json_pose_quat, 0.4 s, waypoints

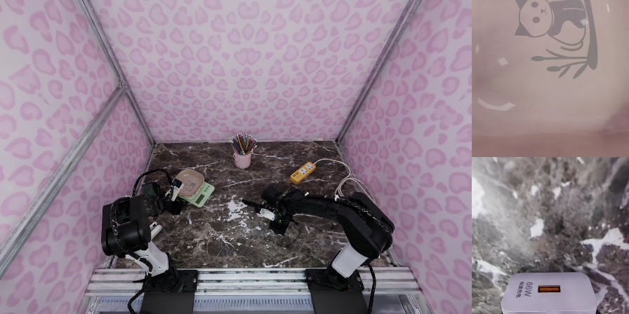R 199 -127 25, -1 -1 -100, 87 -50 0, 49. L 335 332 18, 56 -33 -76, -50 -87 1, 66. Camera -119 50 885, 64 1 -77, -1 -100 -1
{"right": {"position": [0.199, -0.127, 0.025], "rotation": [0.002, 0.865, 0.502, -0.006], "gripper": 0.049}, "left": {"position": [0.335, 0.332, 0.018], "rotation": [0.092, 0.906, -0.240, 0.336], "gripper": 0.066}}

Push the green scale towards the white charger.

{"right": {"position": [0.196, -0.058, 0.033], "rotation": [0.001, 0.948, 0.317, -0.002], "gripper": 0.038}, "left": {"position": [0.379, 0.322, 0.022], "rotation": [0.149, 0.851, -0.383, 0.326]}}
